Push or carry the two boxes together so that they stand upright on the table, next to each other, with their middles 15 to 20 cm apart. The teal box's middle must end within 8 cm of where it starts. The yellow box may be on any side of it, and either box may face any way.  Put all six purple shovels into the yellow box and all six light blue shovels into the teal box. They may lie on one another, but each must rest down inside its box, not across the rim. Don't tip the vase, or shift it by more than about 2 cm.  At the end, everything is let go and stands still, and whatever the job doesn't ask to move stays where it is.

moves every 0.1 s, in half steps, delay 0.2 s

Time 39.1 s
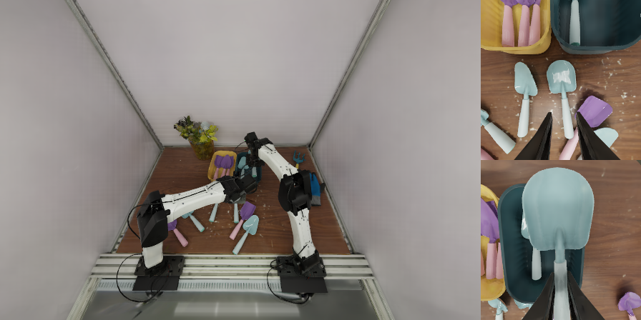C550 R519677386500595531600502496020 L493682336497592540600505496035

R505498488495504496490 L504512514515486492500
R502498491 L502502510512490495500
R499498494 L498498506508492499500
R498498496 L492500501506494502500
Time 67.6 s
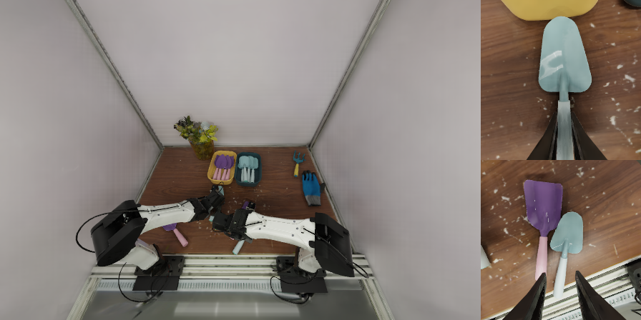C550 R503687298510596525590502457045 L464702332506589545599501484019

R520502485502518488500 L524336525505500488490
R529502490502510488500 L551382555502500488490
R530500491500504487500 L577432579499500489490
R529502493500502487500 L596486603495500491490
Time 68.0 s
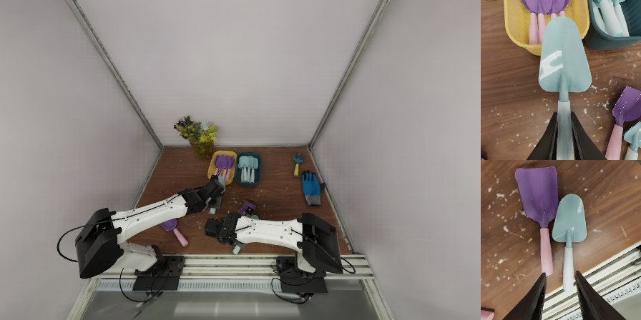C550 R499688295512596525584504445045 L469679337512585551599496484019

R528502492500500487500 L606518614493502489490
R528502492500500487500 L611518620496502486490
R528502492500500487500 L617504628503502481490
R529502493500500487500 L623492633506502477490
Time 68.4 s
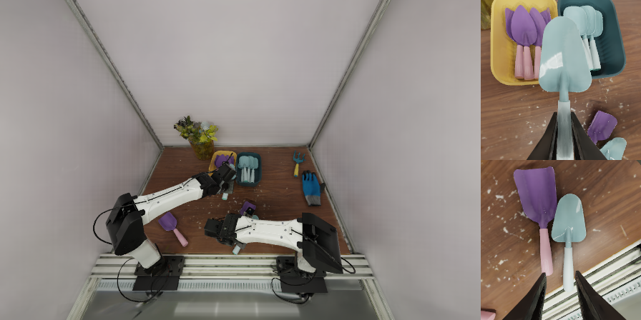C550 R500688295512596525583504445045 L485675353516584551598491484019

R528502492500500487500 L623494633506502477490
R526502493500500487500 L608502621504502480490
R524502494500500490500 L594510606500500484490
R522502495500500490500 L562516575498500490490
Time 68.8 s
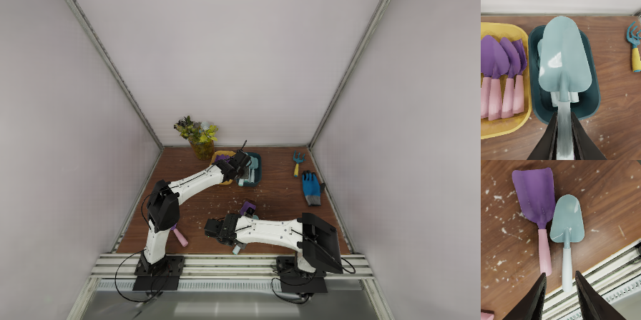C550 R500688294513596524583503444045 L505674374525579556597482482019

R521502494500500490500 L542520556495500493490
R522502495500500490500 L514524527491500498490
R521502494500500490500 L501522514490500500490
R519502495500500490500 L491524505489500501490
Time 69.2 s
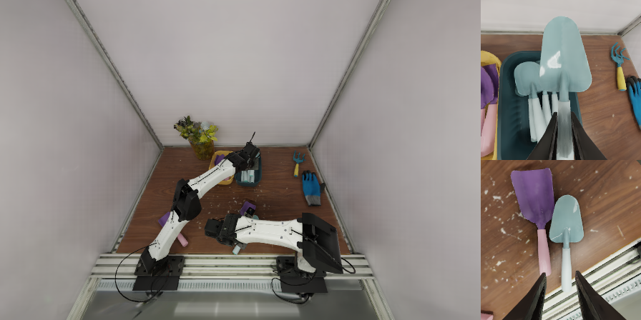C550 R500687294514596524583502444045 L518673387530575559595477481019

R519502495500500490500 L492522506490498500490
R519502495500500490500 L495522509494498498490
R519502495502500491500 L495522512494498498490
R519502495502500491500 L497524510494498498490
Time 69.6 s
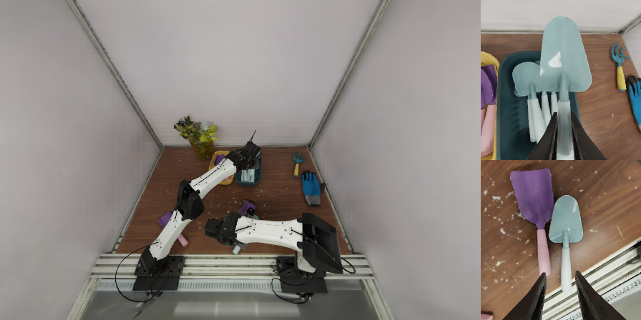C550 R501687294514596524583502444045 L518673386530577557595477481019

R519502495500500490500 L497522510494498498490
R519502495500500490500 L497522510494498498490
R519502495500498490500 L497522510494498498490
R519502495500498490500 L497522510495498496490
R518502497502498491500 L495522512495498496490
R518502497502498491500 L497520510
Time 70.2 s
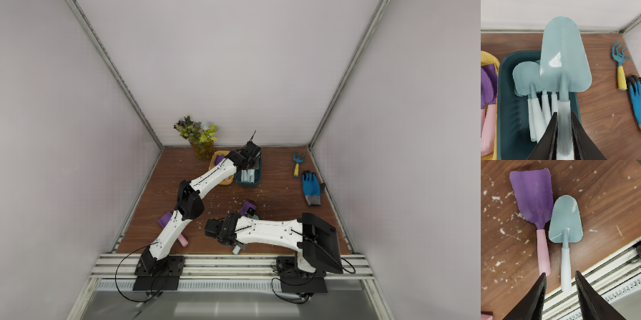C550 R501687294514596524583502444045 L518673386529577557596477481019

R518502497502498491500 L500520510
R519502495500500490500 L501520508
R518502497502500491500 L501520508
R518502497502500491500 L501518508
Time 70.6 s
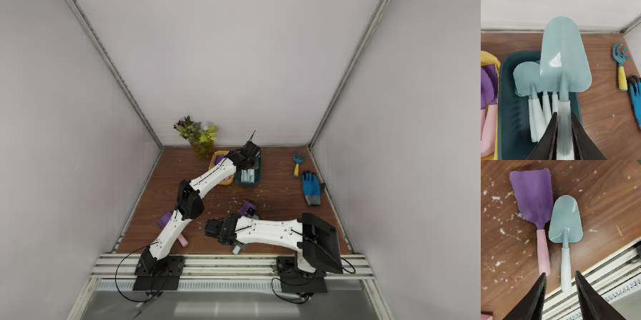C550 R501687294514596524583502444045 L517674387529577557596477481019

R517502498501500493500 L501518508
R517502498501500493500 L501520508
R517502498501500493500 L501520508
R517502498501500493500 L501520508
R517502498501500493500 L501518508
R516502500501500493500 L501520508
R513502500502500494500 L501516508
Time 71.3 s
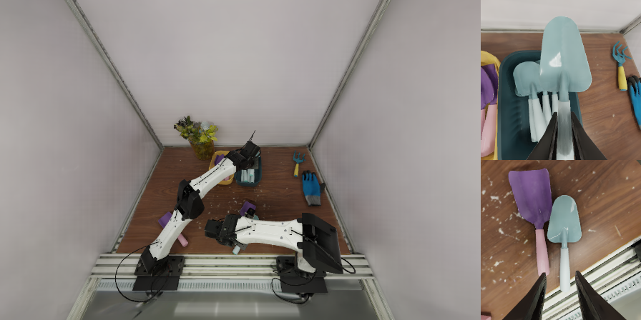C550 R501687294515596524583501444045 L517674387530577556596477481019

R510502500 L502510507
R507502501 L502506507
R507504501 L502506507
R507504501 L502506507
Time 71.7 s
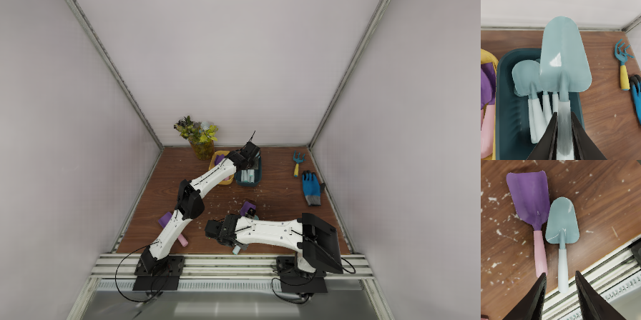C550 R502687294516596524583500444045 L517675387529578556596477482019

R507504501 L504522514
R507504501 L507538519
R506504499 L509562520
R504502501 L509576520
L506574515
L504566514
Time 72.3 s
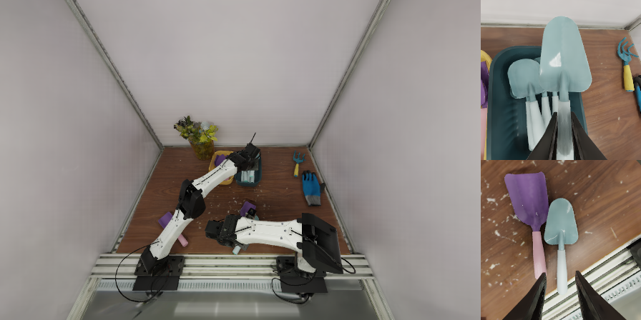C550 R503688294517595524583500444045 L518680388529578555596477482019

L505548512502498494490
L507534514502498494490
L507516514504498493517
L505510512502498494517
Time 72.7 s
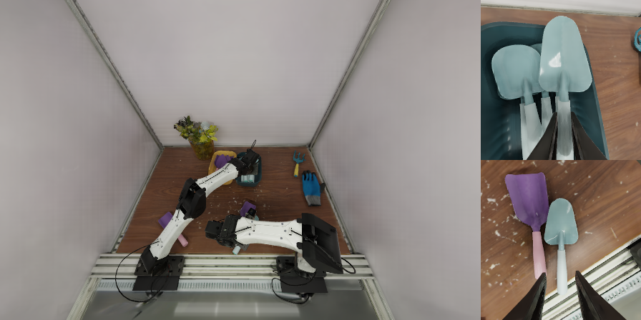C550 R503688294517595525583500444045 L518690388528579554596478482019

R501526498 L501512508501498496515
R501550498 L499512507
R498572499 L496486499
R486578501 L491456492
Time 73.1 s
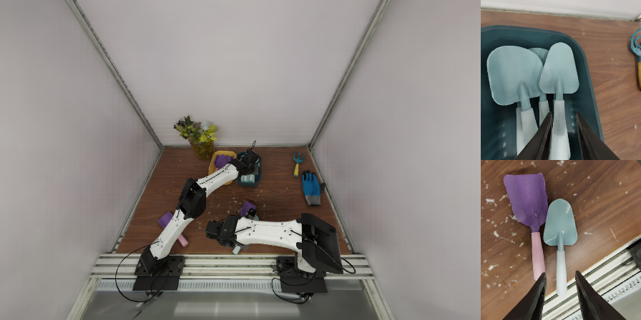C550 R504689294519595525583498444045 L519690389530577556596477482035

R477564502501500508500 L473414473496494499500
R473548504501500511500 L457370454494490498500
R472528505501500511460 L425360425493480496500
R476516504501500511460 L397368402491472495500
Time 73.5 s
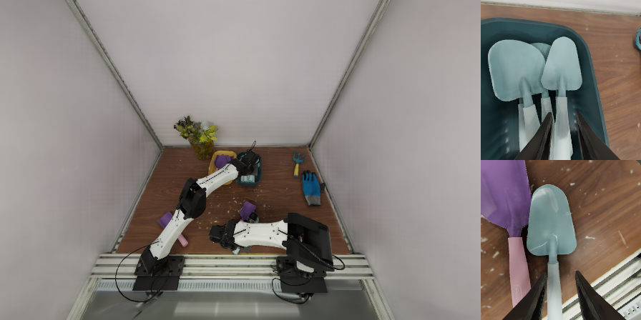C550 R507699293523594524583494444045 L518691388528579554596478483035

R480508502501500508474 L374414383486464499500
R483508502499500507483 L370454384486462499500
R483492502499500507483 L370482384483460502500
R483474502499500507483 L370490384483460502500
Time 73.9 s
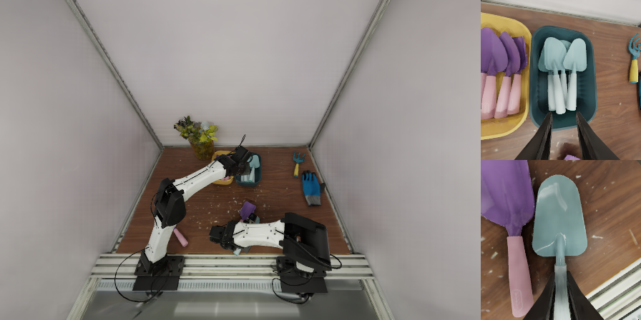C550 R505702293521595524583496444018 L501673373521583552597477496035

R483440502499500507490 L373480387484460500505
R483404502499498507490 L370476384484460500505
R484364513501492508490 L367476382484458500500
R494344523501486506490 L364484379483458502500
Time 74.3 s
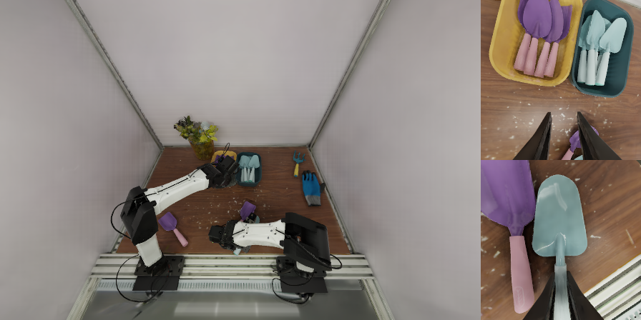C550 R505699293521595524583496444018 L481674354510588545597480516038

R507374570500480500490 L359492375481458505500
R518412613501476496490 L355496374479458506500
R522456648502474491490 L352498375478458508500
R512478658502468491490 L352500372477458509500
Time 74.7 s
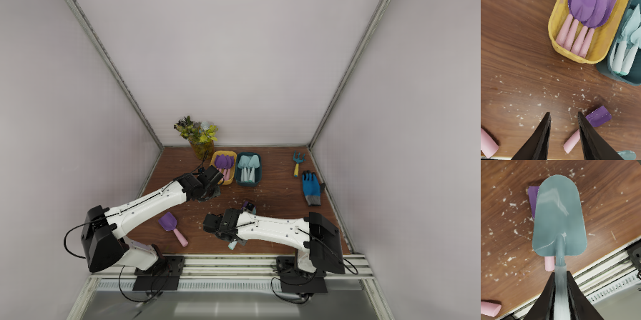C550 R501679299514596526585502447018 L462671336504592540592481534039

R495490662504462495490 L351502369475460508500
R486494668503460500490 L351504363474460510500
R479492672506460505490 L355524362471460510505
R474488679508460506490 L362544362468462510505
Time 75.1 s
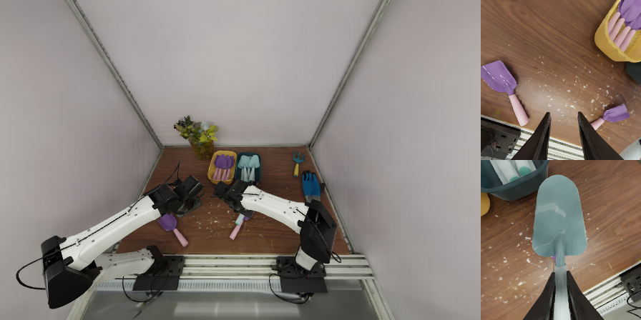C550 R506677323517595525588496454018 L442669319496594533584485552039

R473488677509460508490 L398580392468466510500
R473490677508460506490 L434602420470470509500
R475490674506462508490 L470596452475478505500
R478490674506462508490 L488578477483482502500
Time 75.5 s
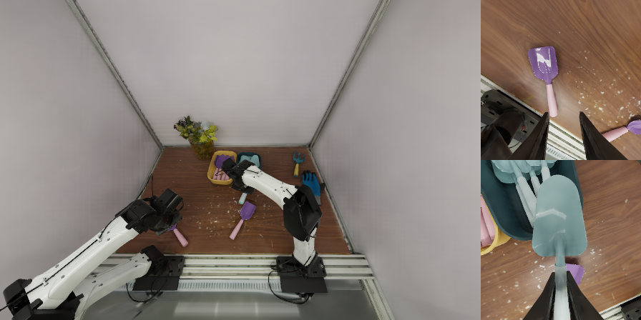C550 R507677350516595528594495465018 L423676302488597522573494568044

R482492654506466508490 L498542493494488498500
R485494631503468505490 L501518496498492496500
R486494595501472506490 L499506494500494497500
R487494572501476506490 L496504489498494499500
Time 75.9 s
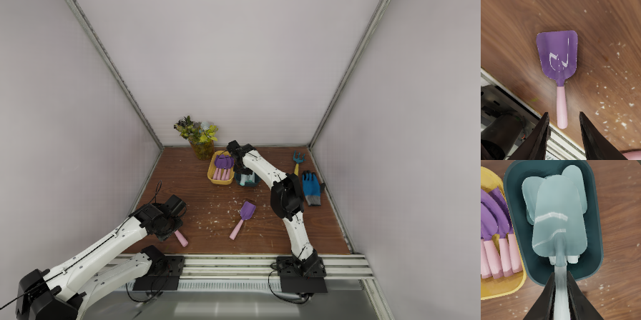C550 R506677376511594532597497477018 L421687299485598513568501573044

R489494538499482504490 L493504486497494500500
R492494519499488504490 L493504484494496501500
R491496511499492507490 L491504482494496501500
R488494511501494508490 L491504482494496501500
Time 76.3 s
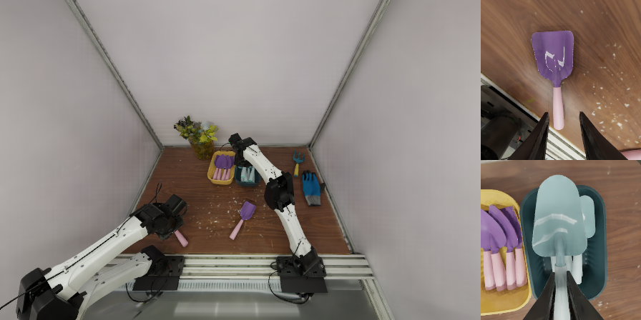C550 R506677386509594533599496485018 L421687300486598514567499574044

R487494515504494508490 L491504482496496502500
R487494518505496509490 L491504482495496503500
R486494520505496509490 L491504482495496503500
R486494520505496509490 L490504484495498503500
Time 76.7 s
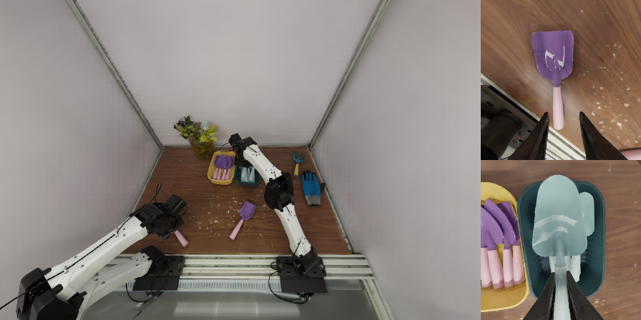C550 R506678385509595531599495487018 L421687300486598514567499574044

R486494520505496509490 L490504484495498503500
R486494520505496509490 L490504484495498503500
R486494520505496509490 L491504482495498503500
R486494520505496509490 L491504482495498503500
R489494519505496509490 L491504482495498503500
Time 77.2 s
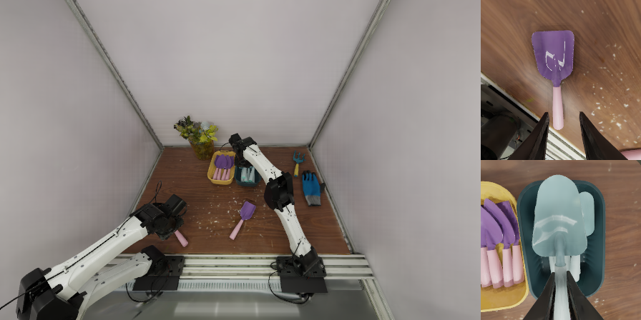C550 R506678385509595531599495487018 L421687300486598514566499575044

R492496516505498507490 L490504484495498503500
R494496513506500505490 L490504484495498503500
R494496511505500504490 L490504484495498503500
R494496508 L490504484495500503500
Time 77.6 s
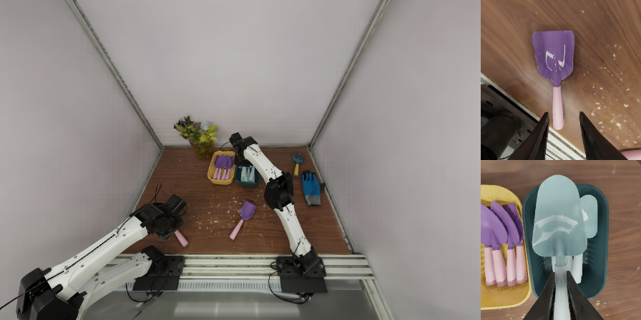C550 R505677386506595531599498488018 L421688300486598514566499575044

R495498506 L490504484495500503500
R495498506 L490504484495500503500
R495498506 L490502484
R495498506 L490502484
R495498506 L492502485
R496498505 L493502486
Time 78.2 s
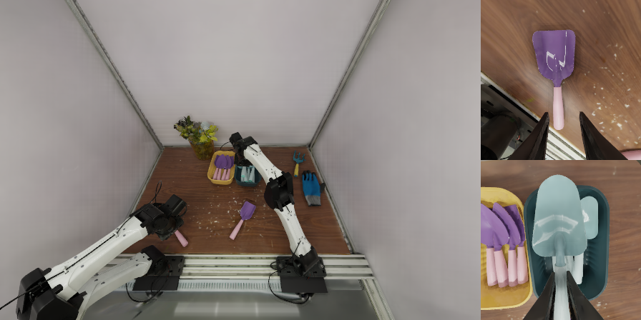C550 R505677387505595532599498488018 L421688300486598514566499575044

R496498505 L493502486
L493502486
L493502486
L492502488
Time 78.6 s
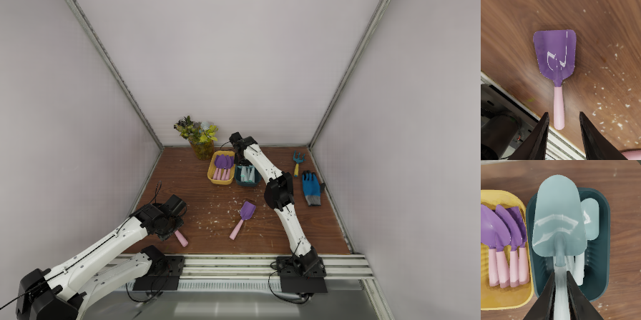C550 R504677387505594533599499488018 L421688300486598514566499575044

L493502489
L496500492
L496500492
R500514510 L494526492496500499500
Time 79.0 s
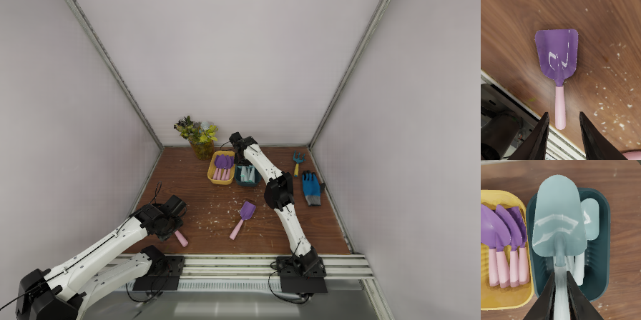C550 R504677388505594533599499488018 L421688299485598513566500575044

R497528519 L489552491493500496500
R498548524500502500490 L492574494495500496500
R500562526 L500576503499502494500
R502558517 L508560512502504494500
R504558508 L512546517505504494500
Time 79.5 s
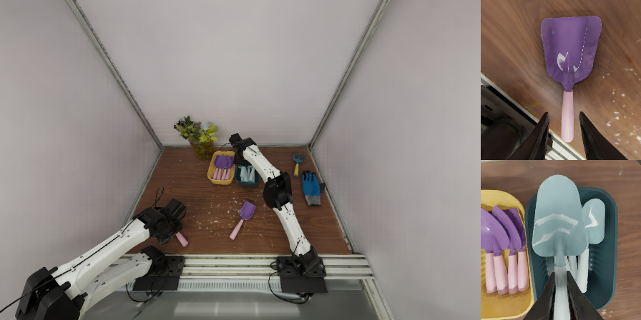C550 R504681390505594533599499488018 L418696296484598509565504576044

R502546504 L510524519505504494460
R501528506 L510512516507504495460
R499506507506500502519 L508504512504502495476
R503502503504502501519 L505504507503502497481
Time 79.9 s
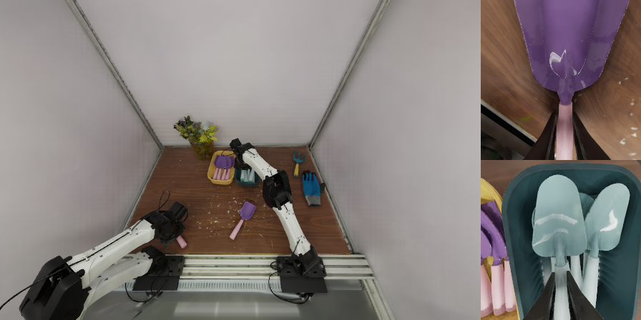C550 R504691391506595531599498488018 L418703296485599508565504576022

R504496498503500500516 L505486507503502497481
R504488498 L505470507503502497481
R505458494 L505432507
R506428489 L505400507503504497490
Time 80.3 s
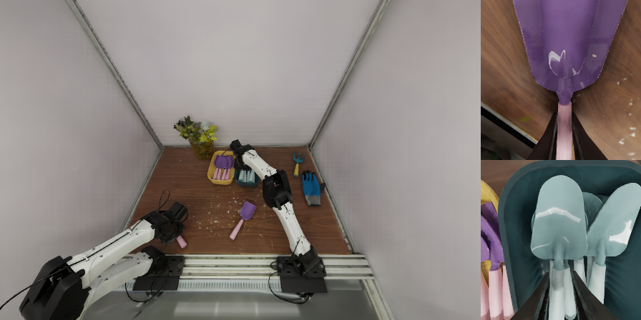C550 R503693392505594533599499487035 L419703297486599509565503576020

R503390459503504500500 L508364509501516498490
R502366426503508500500 L505350504500530500490
R508402369499516494500 L524376533497540503490
R500424328502520494500 L543408564498546506490
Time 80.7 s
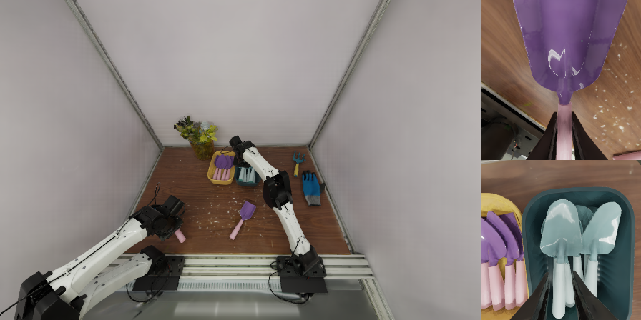C550 R503685392504594535599501487035 L421687301489598515567496574020

R492452309507524495500 L563456596498548506490
R486464325514528499500 L578486622499550504490
R489472340518534500506 L588494638508550499490
R498478343518538500506 L597486653516550493490
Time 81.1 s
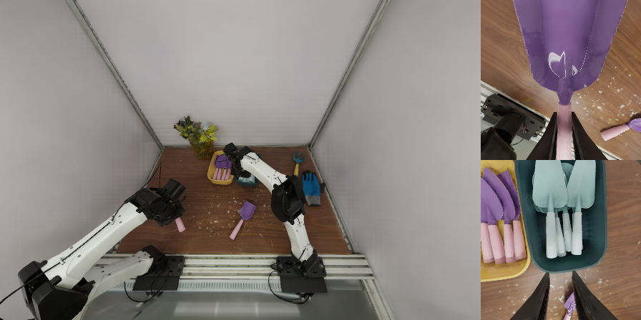C550 R502676365509594531598496482035 L427674312489598515580499560020

R503478339518538500506 L603482661519552493490
R507478335518538500500 L605486662519552493490
R514490335517540498500 L603488658516552493490
R522502336514540496500 L603488655516552493490
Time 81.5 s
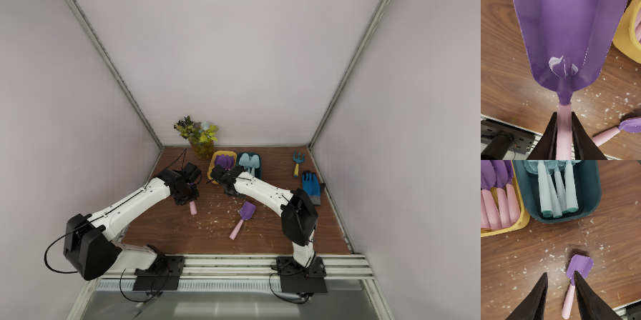C550 R496675338513593535596497472042 L439675333493598518591499541020

R534540375514540493500 L603488655516552493490
R539570415512538492500 L601490654515552494490
R542572462512532495500 L599492650515552494490
R530560491513526497500 L597494646512552495490
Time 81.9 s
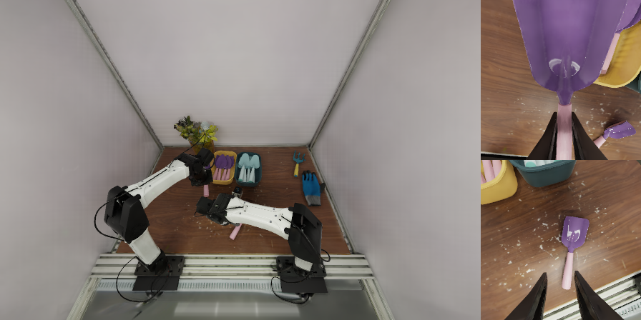C550 R493678312517591537592498461042 L454675357500597524598495520020

R520536504513518497500 L584496624510548498490
R518518507511512496500 L575498607506544499490
R522506505508506494500 L554502573502536501490
R527502502506504492500 L539504550499530502490
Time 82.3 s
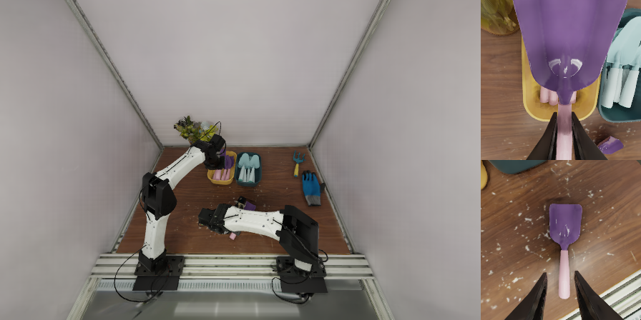C550 R495687309521591537587500451042 L469675381509595531600492497020

R528502500506502489500 L516510516495520503490
R531500500506502489500 L504512498493514502490
R531500500505502488500 L496514483492508504490
R531500500505502488500 L498510493496506502490
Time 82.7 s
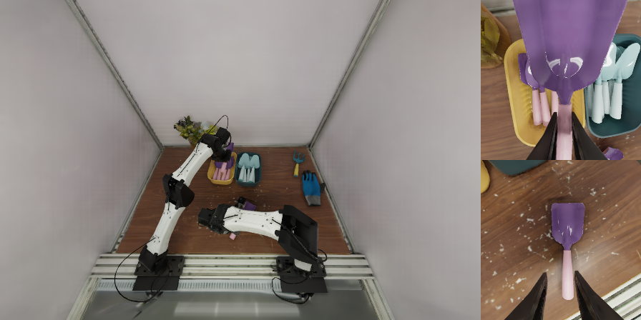C550 R494688310520591538586502450042 L476674392514593534599491485020

R531500500505502488500
R531500500505502488500 L506484508505504497490
R531500500505502488500 L506482508507504495490
R531500500505502488500 L508482509505504494490
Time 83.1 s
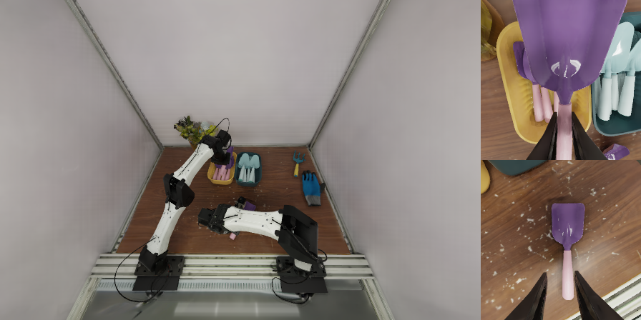C550 R494688310520590538586502450042 L475678389510596527599494484020

R528500497503502490500 L508482509505504494490
R523498498502502491500 L508480509507504495490
R514494499 L507486511505504497490
R510494498 L506490508504504495490
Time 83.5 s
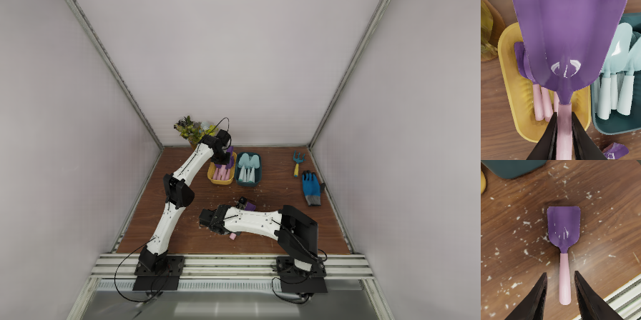C550 R497688310523589539586500449042 L475677389511595528599494484020

R507496498 L508492509504504495490
R507496498 L506500508
R507496498 L506502508
R505496497 L506500508
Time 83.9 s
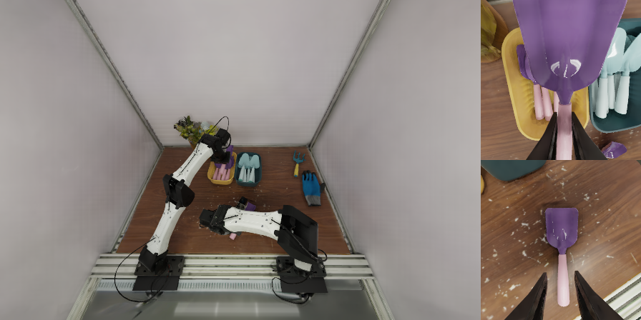C550 R497688310524589539586500448043 L475676389511595529599493484020

R505496497 L506500508
R505496497 L506500508
R507496498 L506500508
R507496498 L506500508
R505496497 L506500508
R504496498 L505500509
R504496498 L505500509
R504496498 L505500509
R504496498 L505500509
R504496498 L505502509
R504496498 L504502508
R504496498 L504502508
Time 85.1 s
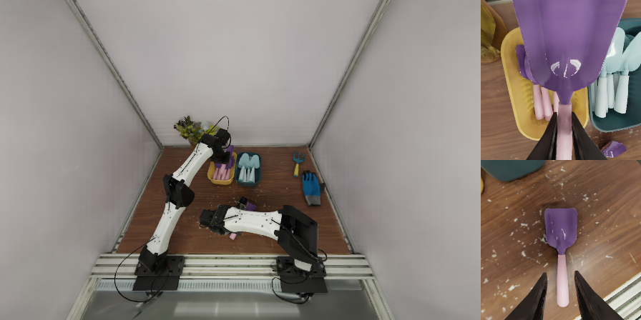C550 R498688310524589539586499448043 L475675389512595529598493483020

R503496497 L504504508
R501496498 L504504508
L504502508
L504504508
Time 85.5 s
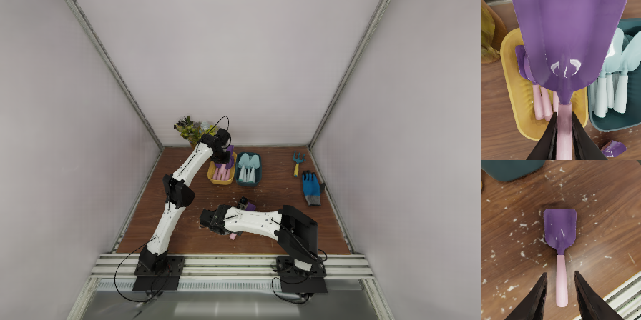C550 R498688310525589539586499448043 L475675389512595529598493483020

L504502508
L506520518
L510536526504498498490
L508564528
L508582528504496498490
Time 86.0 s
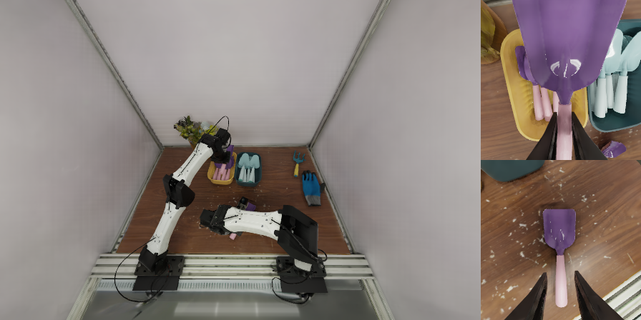C550 R498688310525589539586498448043 L476676390512595529598493483020

L506576524505496497490
L510530529515496492490
R498522499 L515488538523496488490
R498546499 L512472536523496488490
